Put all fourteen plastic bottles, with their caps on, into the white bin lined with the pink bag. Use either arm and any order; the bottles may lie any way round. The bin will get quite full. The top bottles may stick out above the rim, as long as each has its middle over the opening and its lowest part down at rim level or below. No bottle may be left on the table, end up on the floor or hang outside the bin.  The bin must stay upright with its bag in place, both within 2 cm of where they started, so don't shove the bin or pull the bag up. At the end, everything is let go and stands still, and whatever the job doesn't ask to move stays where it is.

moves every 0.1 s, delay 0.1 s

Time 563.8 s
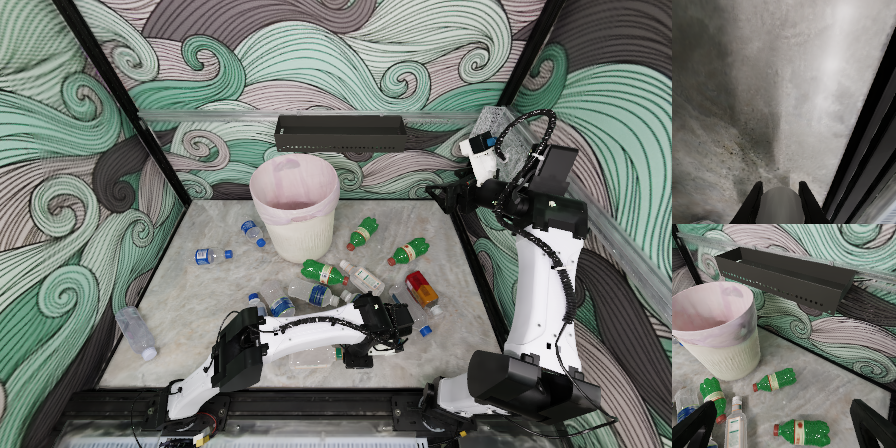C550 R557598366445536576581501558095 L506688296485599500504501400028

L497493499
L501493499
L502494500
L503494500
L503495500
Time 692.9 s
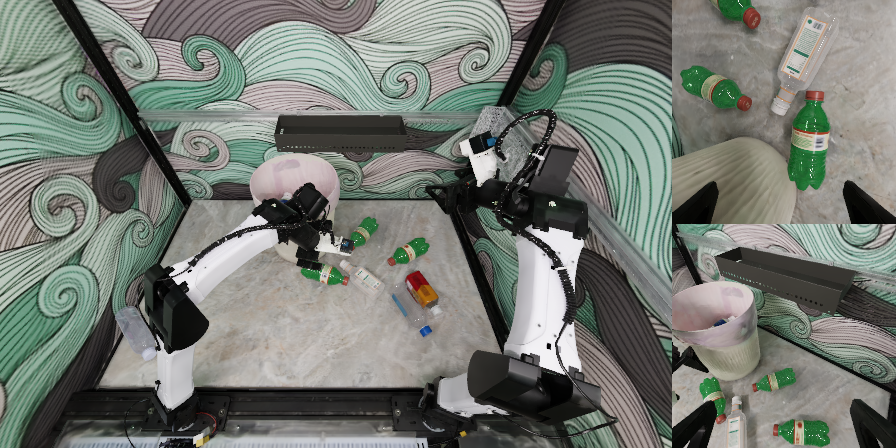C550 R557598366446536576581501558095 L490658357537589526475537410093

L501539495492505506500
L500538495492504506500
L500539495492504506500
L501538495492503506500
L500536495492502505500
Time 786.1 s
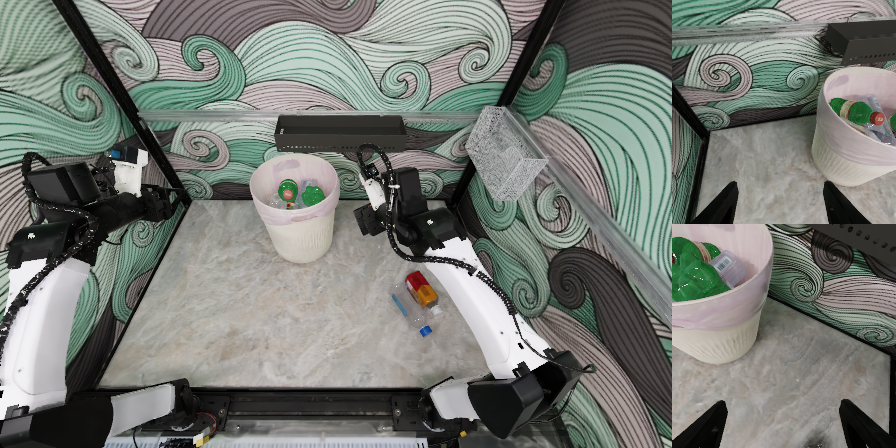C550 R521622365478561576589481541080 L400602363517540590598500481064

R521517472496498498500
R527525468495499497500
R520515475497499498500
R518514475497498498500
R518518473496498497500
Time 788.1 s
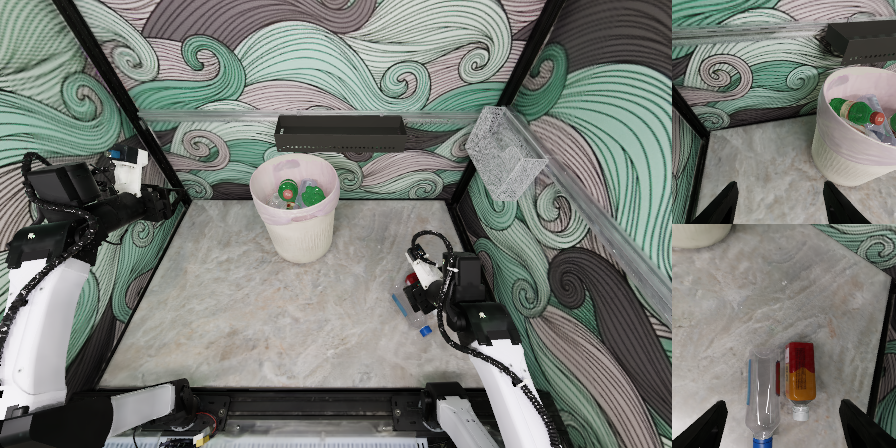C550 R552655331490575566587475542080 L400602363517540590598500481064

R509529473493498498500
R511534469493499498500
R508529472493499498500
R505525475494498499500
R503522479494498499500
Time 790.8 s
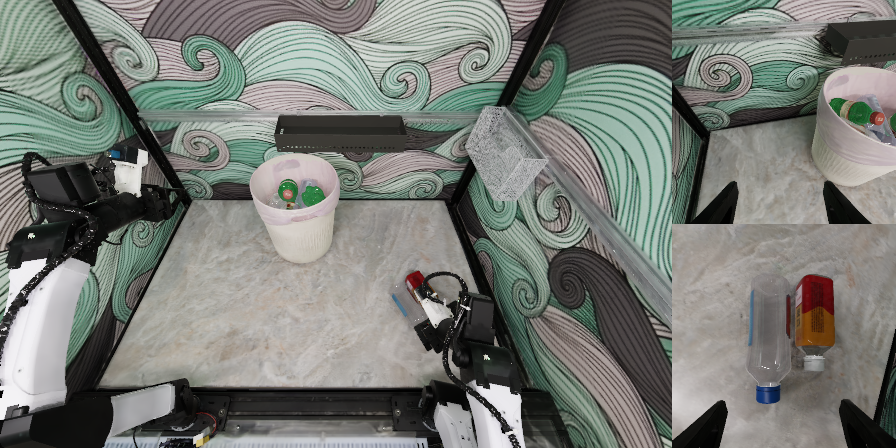C550 R559672316494580559586474544080 L400602363517540590598500481064

R497524506500501500511
R497536510501502499505
R498537514503503499500
R502525517505505498500
R504520521506505498500
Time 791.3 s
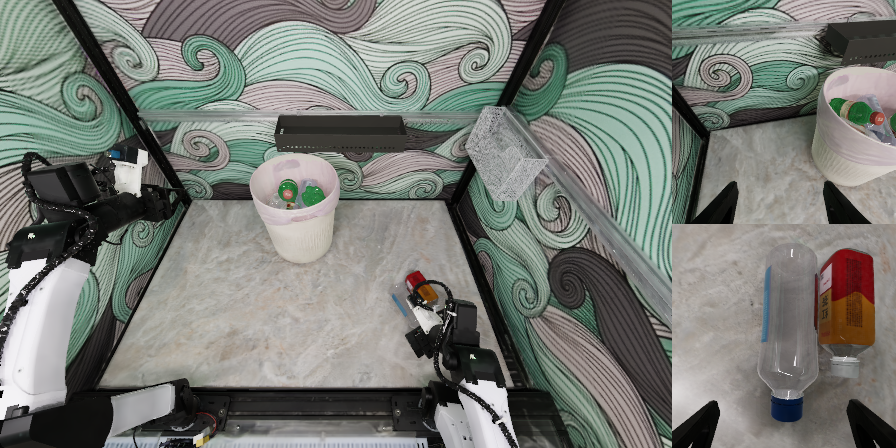C550 R557687315492583555585477547090 L400602363517540590598500481064

R505519524506505499500
R505519522506504499500
R504516520506503499500
R504504518508503498500
R504496516508503498500
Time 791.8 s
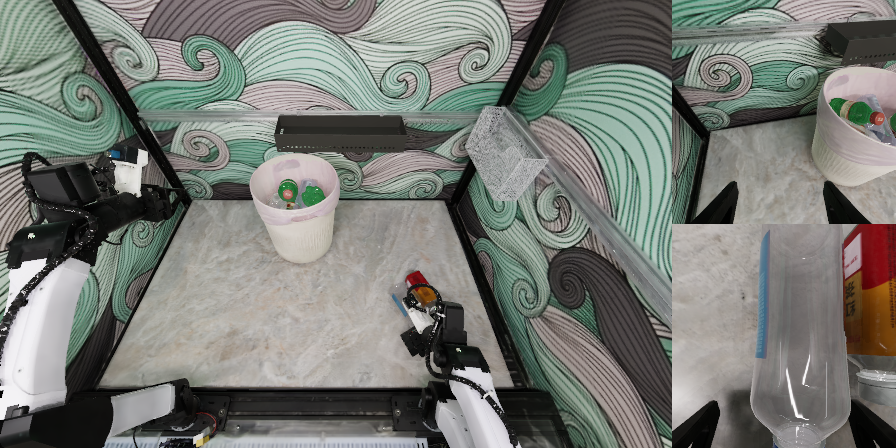C550 R557697319493583555586477545090 L400602363517540590598500481064

R503493513506503498500
R503494509504503499500
R503496507503502499500
R503496506503503499500
R503497505502502499460
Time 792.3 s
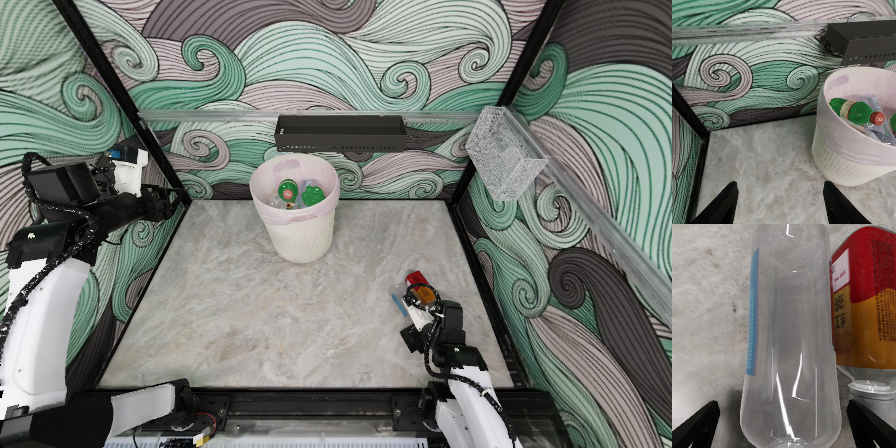C550 R557695321495581559586474543090 L400602363517540590598500481064

R502498503501502499460
R501499502501501500477
R500499501500500500491
R500499500500500500491
R500499500500500500491
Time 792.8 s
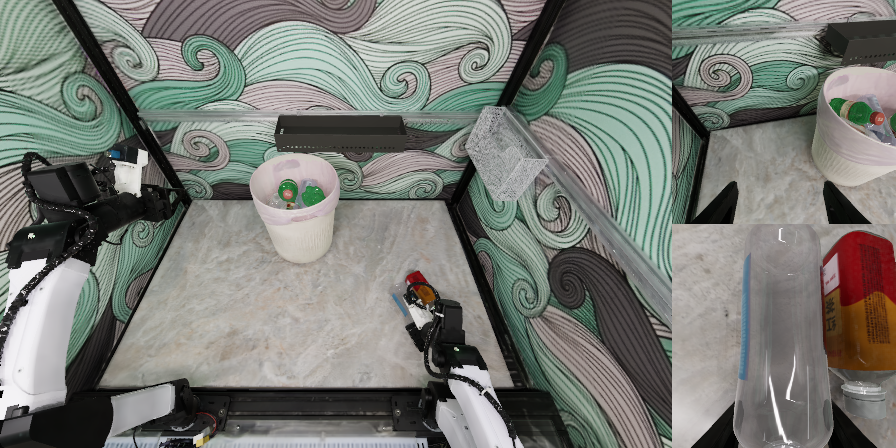C550 R558695322496580559587473542057 L400602363517540590598500481064

R500492499
R500484498
R500471495
R500460493
R500470492
R500487490496500500490
R499503489494499501490
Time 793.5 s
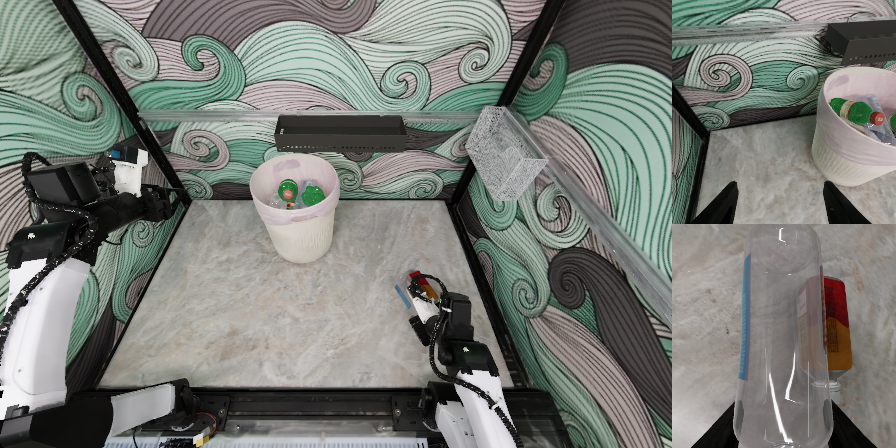C550 R558682323496577564587471540057 L400602363517540590598500481064

R499506490494499501490
R499502494497499500490
R499501496
R499499498
R499498499
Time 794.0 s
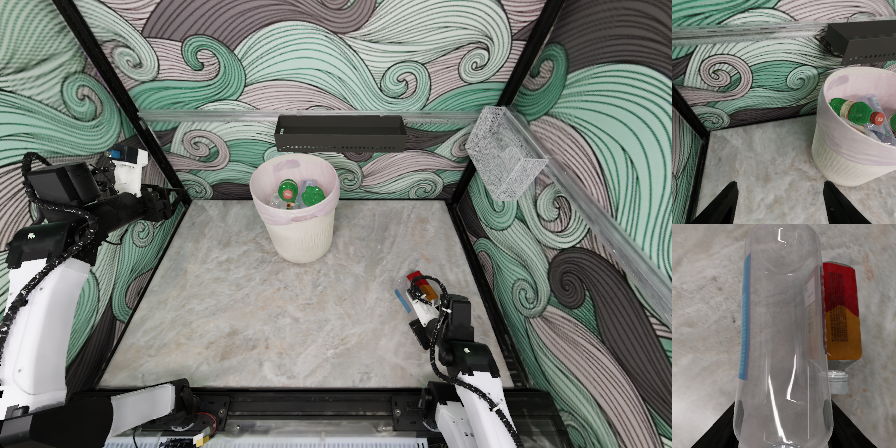C550 R558684320496580559587473542057 L400602363517540590598500481064

R499497500
R500497501
R500497502
R500498502
hold
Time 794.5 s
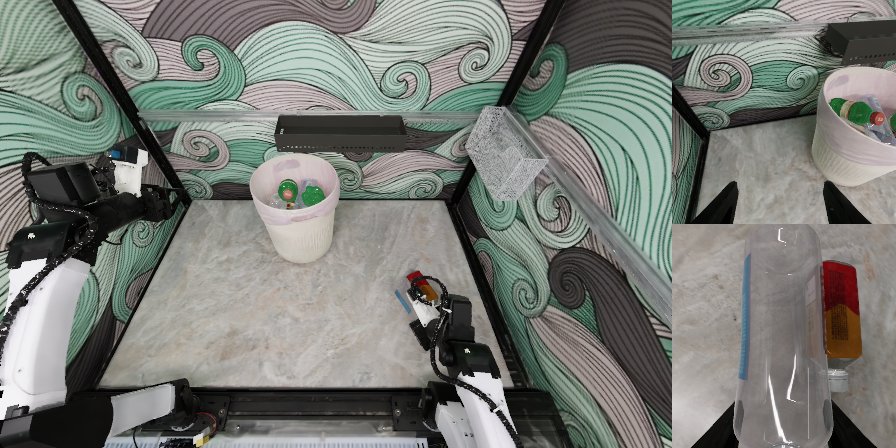C550 R558684320496580559586473542057 L400602363517540590598500481064

hold
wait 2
R493487509501500503507
R486475517503499505500
R476460526504499508500
R470454529504499510500
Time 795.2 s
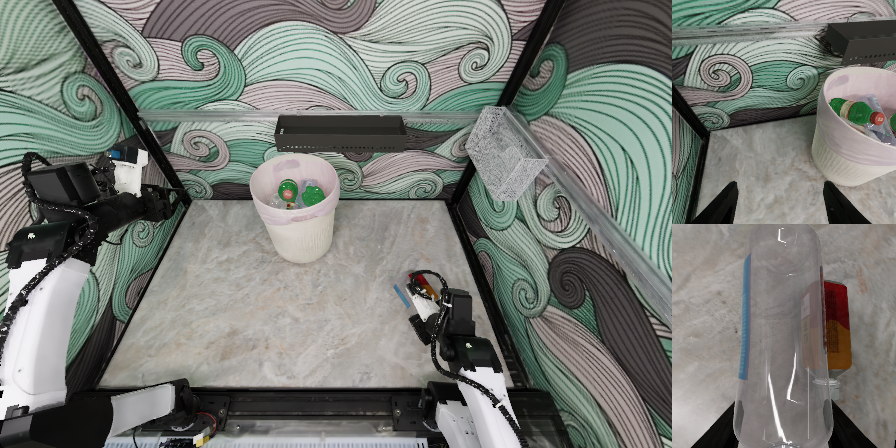C550 R554676325492578562586474544057 L400602363517540590598500481064

R467452530504500512500
R468453530503501512500
R466455528502502512500
R465456528502502512500
R464454527503502512500
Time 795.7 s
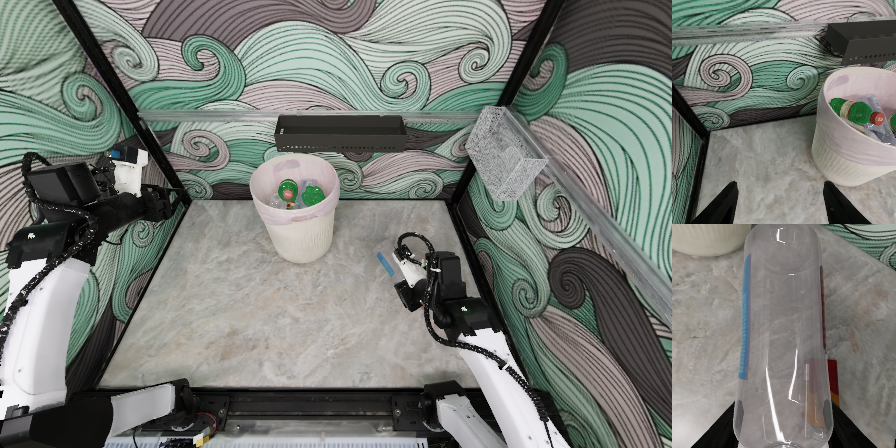C550 R540655339479572566586482547057 L400602363517540590598500481064

R466454528503503512500
R466455528502503512500
R465456529502504511500
R464456528503504511500
R463457528503503511500
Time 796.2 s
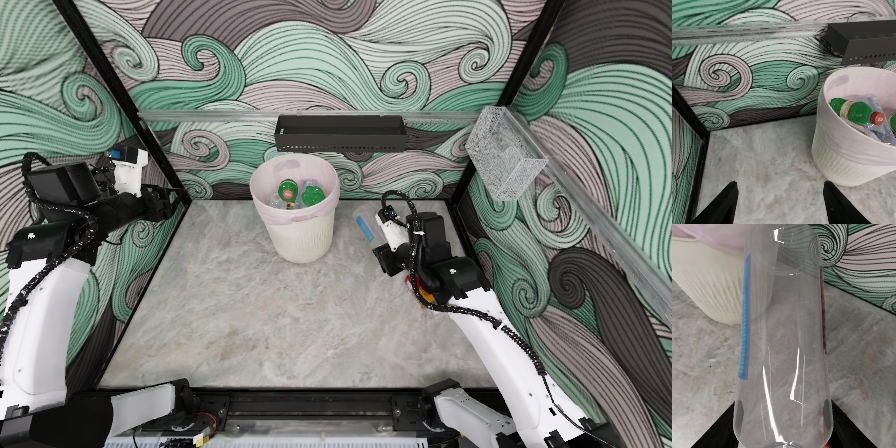C550 R524634352467564570587492548057 L400602363517540590598500481064

R464456528504504511500
R463456529504504511500
R461457529504504512500
R461458530504504512500
R461460529504504512500
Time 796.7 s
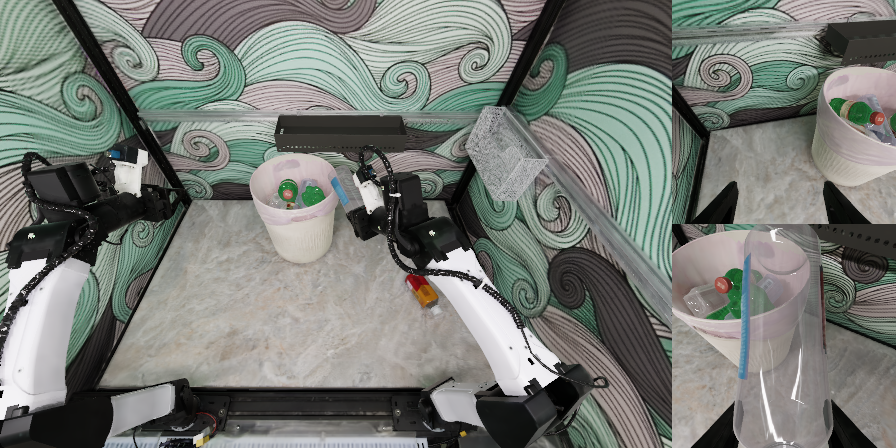C550 R507615364458552574587501549057 L400602363517540590598500481064

R461462528505504511500
R462466527505503511500
R463469527504503511500
R464477526503504510500
R464483525503504510500
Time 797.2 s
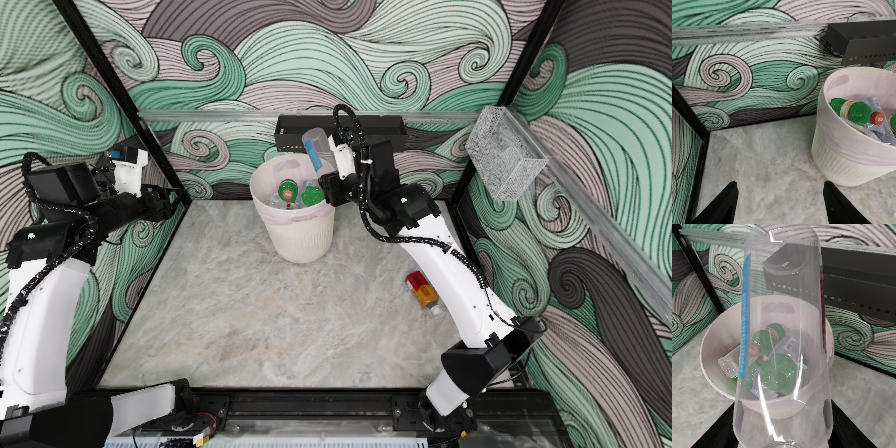C550 R490599375451540577586509550057 L400602363517540590598500481064

R476493516501504507500
R476500518500504507500
R473501521501504507500
R465506524501504508500
R461514524500503508500
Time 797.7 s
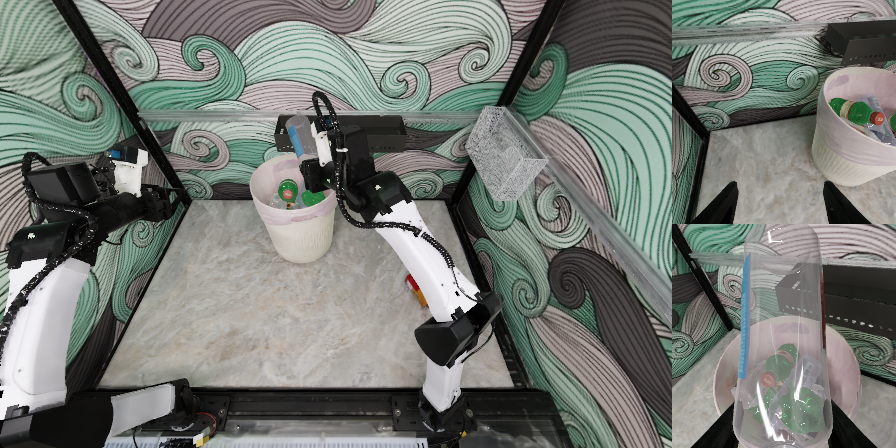C550 R479599382449537577585514550057 L400602363517540590598500481064

R464515522500504507500
R466514522500504508500
R467512521501505509500
R466513520501505509500
R475509515501504508500
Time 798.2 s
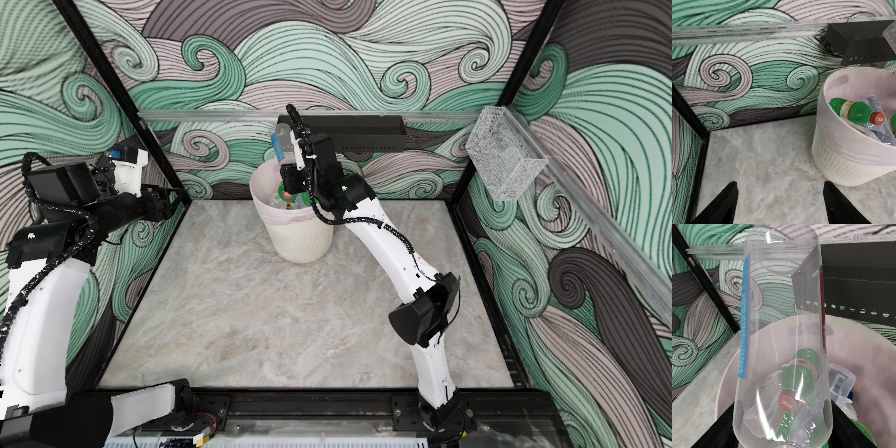C550 R465610389447538576585521549057 L400602363517540590598500481064

R475513514500504507500
R476517513499505507500
R473517513500505508500
R472526512498506507500
R473531511497506506500
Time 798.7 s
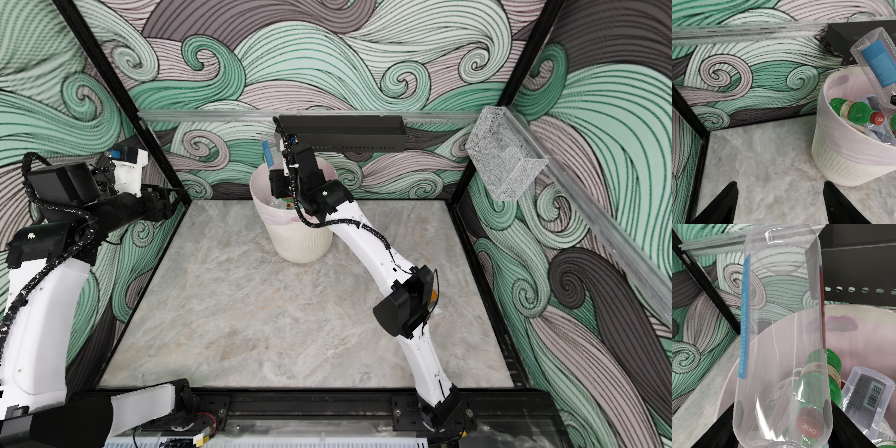C550 R456619393447540575585526546057 L400602363517540590598500481064

R479527511497507506514
R485521510498507506500
R491506508500506506509
R495496506502505505500
R500487503504503504500
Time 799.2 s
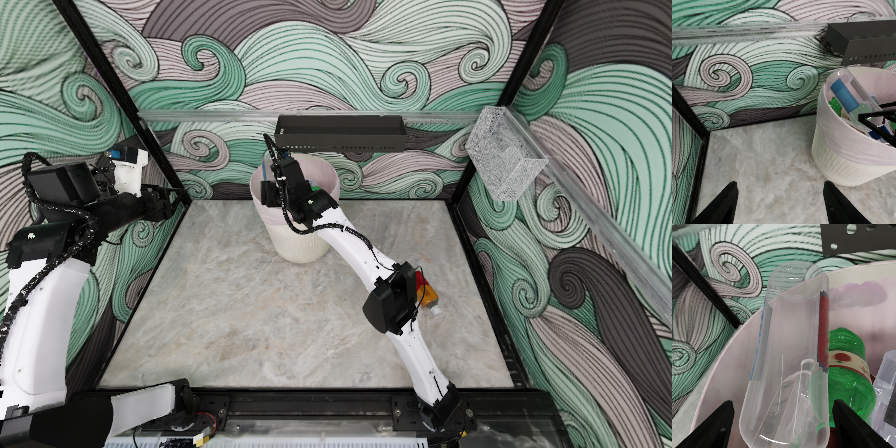C550 R451628395448543574586531542070 L400602363517540590598500481064

R504482501504502503500
R511474499505501502500
R515463495506500502500
R521456493507499501500
R527449492507499501500
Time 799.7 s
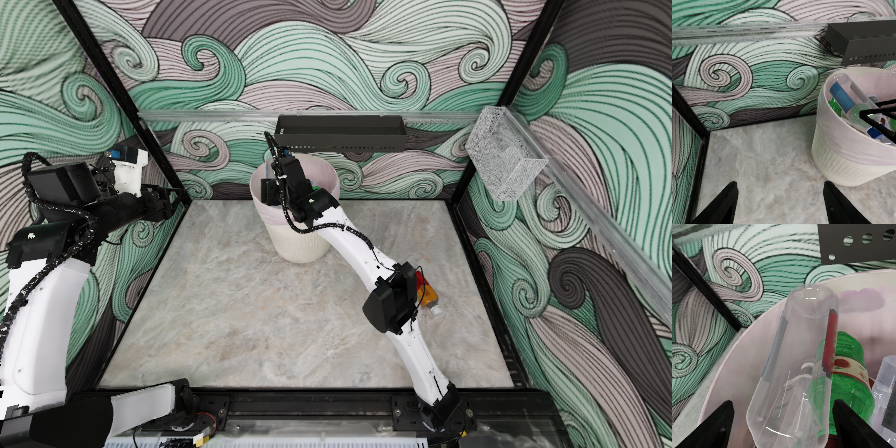C550 R453626395448542574585531543070 L400602363517540590598500481064

R522453491507499501500
R515463492506500502500
R507475492504500501500
R503483493503500501500
R503485493
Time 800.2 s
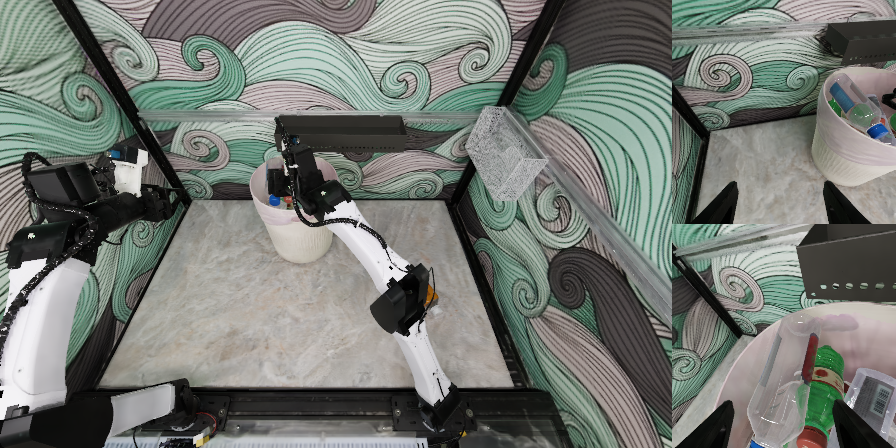C550 R458619395448539576585529544070 L400602363517540590598500481064

R503484494503500501500
R503484494503500501500
R502487496
R501493498
hold
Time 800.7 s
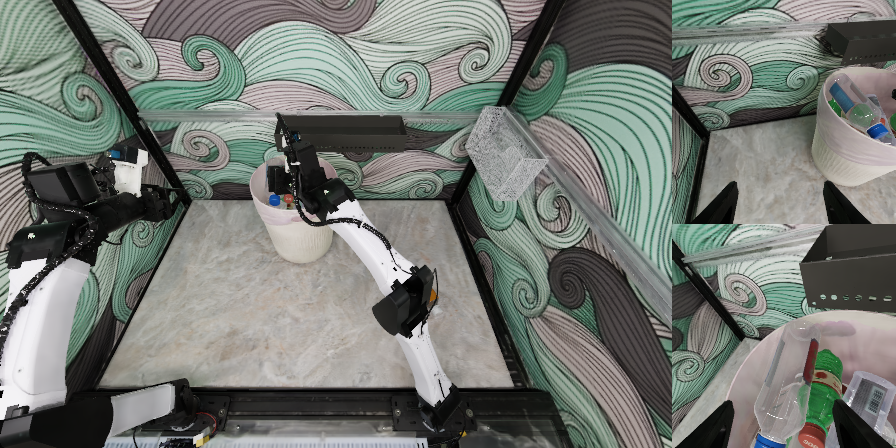C550 R459613393447536577584529545070 L400602363517540590598500481064

R499504501
R499504501
R499504501
R500503502
R500503502
